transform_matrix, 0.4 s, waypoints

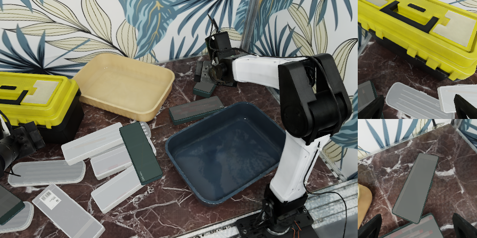R 473 -309 124, 68 -18 -71, -37 -92 -12, 95. L 339 285 176, 79 9 -61, 16 -98 7, 95. Camera -134 10 704, 61 -20 -77, -30 -95 1
right matrix: 0.628 -0.374 0.682 0.473 -0.348 -0.919 -0.184 -0.309 0.696 -0.122 -0.708 0.124; gripper: 0.095
left matrix: 0.598 0.160 0.786 0.339 0.151 -0.985 0.085 0.285 0.788 0.068 -0.613 0.176; gripper: 0.095

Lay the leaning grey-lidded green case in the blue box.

right matrix: 0.724 -0.610 0.322 0.509 -0.576 -0.792 -0.205 -0.313 0.380 -0.037 -0.924 0.101
